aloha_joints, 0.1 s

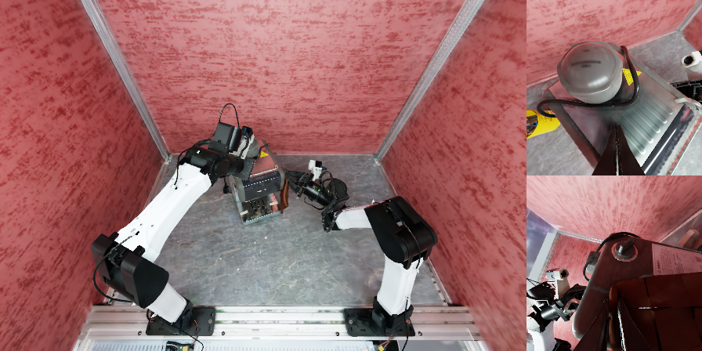R joints 22 114 51 75 -34 85, 429 -31 223, 55 82 15, 27 -1 -96, 10. L joints -24 95 98 -49 0 0, 408 115 288, 62 -28 -73, -42 -91 0, 0. Camera -53 59 798, 64 0 -77, 0 -100 1
[-0.421, 1.655, 1.706, -0.864, 0.004, -0.004, 0.00, 0.379, 1.993, 0.890, 1.314, -0.588, 1.478, 0.10]

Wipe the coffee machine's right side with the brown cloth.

[-0.421, 1.671, 1.674, -0.916, 0.002, -0.010, 0.00, 0.317, 1.875, 0.799, 1.377, -0.737, 1.502, 0.00]
